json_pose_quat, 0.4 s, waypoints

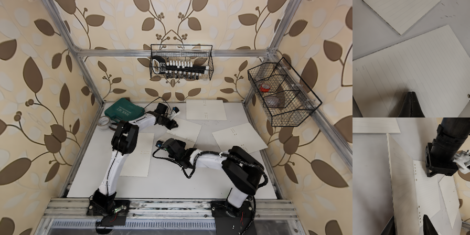R 312 -21 93, 77 16 -61, 62 -35 70, 34. L 500 -30 17, 19 -68 -71, -76 -56 33, 0. Camera -142 -38 884, 64 1 -77, 1 -100 -1
{"right": {"position": [0.312, -0.021, 0.093], "rotation": [0.186, 0.720, 0.537, 0.399], "gripper": 0.034}, "left": {"position": [0.500, -0.030, 0.017], "rotation": [0.297, 0.849, -0.364, 0.241], "gripper": 0.000}}

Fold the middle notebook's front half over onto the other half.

{"right": {"position": [0.313, -0.022, 0.096], "rotation": [0.191, 0.720, 0.534, 0.400], "gripper": 0.032}, "left": {"position": [0.493, -0.028, 0.008], "rotation": [0.300, 0.854, -0.360, 0.225]}}
